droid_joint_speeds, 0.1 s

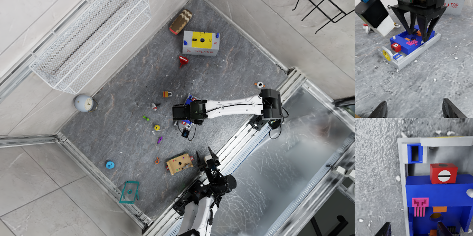R joints 46 121 98 -68 0 -62, 281 -19 64, -1 -2 -100, 95 30 -2, 50. L joints -96 70 7 20 -62 -39, 122 81 79, 84 -44 -31, -46 -89 0, 61. Camera 289 91 928, 5 -5 -100, -73 -68 0

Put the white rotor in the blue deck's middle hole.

[-0.21, -0.65, -0.57, -0.13, 0.07, 0.39, 0.48, 0.00, 0.00, 0.00, 0.00, 0.00, 0.00, 0.37]
